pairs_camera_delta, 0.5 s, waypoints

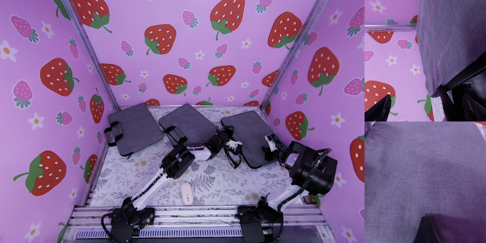R 499 165 941, -23 -19 95, 94 -28 17, 0. L 300 73 986, 61 -43 66, -16 76 63, 93. Camera 879, -1 -64 -77

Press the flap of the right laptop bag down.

R: position x=-4 y=+14 z=+3 rotation rx=-3.1 ry=-0.8 rz=+1.4 | L: position x=+0 y=+4 z=+11 rotation rx=+0.5 ry=-0.1 rz=-0.9 grip=+1
